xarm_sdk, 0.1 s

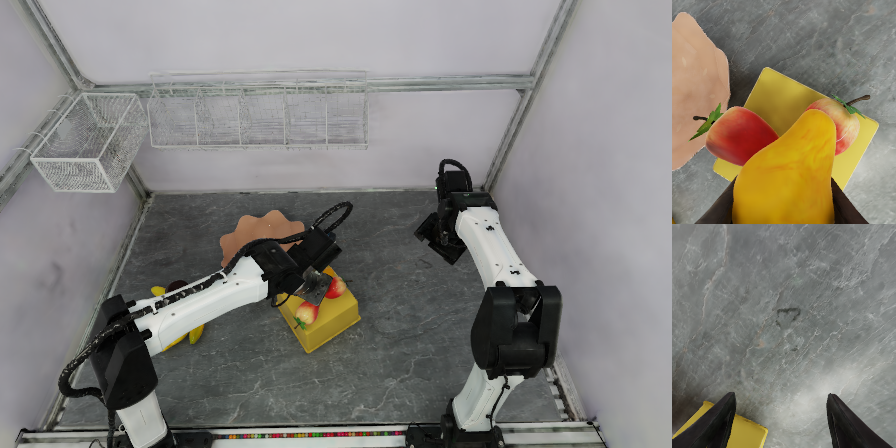R 399 -307 165, 31 0 -95, -65 -73 -21, 66. L 305 -7 168, 45 -14 -88, -49 -86 -12, 50. Camera -116 -58 892, 63 -1 -77, -2 -100 -1
right.set_servo_cartesian([399.0, -306.5, 164.9, -167.6, -13.2, -44.4])
right.set_gripper_position(581)
left.set_servo_cartesian([304.6, -7.4, 168.3, -172.4, -27.4, -33.1])
left.set_gripper_position(439)

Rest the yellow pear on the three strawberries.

right.set_servo_cartesian([399.2, -306.6, 164.7, -167.6, -13.2, -44.4])
right.set_gripper_position(582)
left.set_servo_cartesian([306.6, -9.5, 161.2, -172.4, -28.1, -33.1])
left.set_gripper_position(399)
